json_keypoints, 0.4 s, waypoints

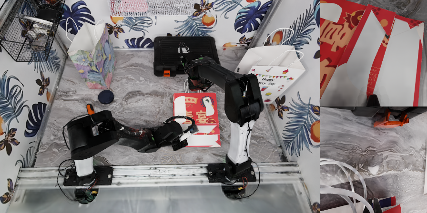R 416 -221 66, 28 -36 -89, -6 -93 36, 3. L 166 -128 33, 32 -73 -60, -94 -30 -15, 0. Camera -138 4 837, 50 -1 -87, -2 -100 0
{"right": {"points": [382.5, -177.9, 173.2, 416.5, -210.8, 62.3, 415.1, -232.0, 70.5]}, "left": {"points": [126.6, -40.8, 105.6, 156.1, -131.1, 31.6, 175.0, -125.2, 34.6]}}

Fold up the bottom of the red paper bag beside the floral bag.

{"right": {"points": [382.8, -177.1, 171.8, 415.6, -201.5, 57.0, 413.3, -240.3, 72.3]}, "left": {"points": [124.9, -38.4, 100.1, 155.3, -126.2, 23.5, 174.0, -120.0, 26.4]}}
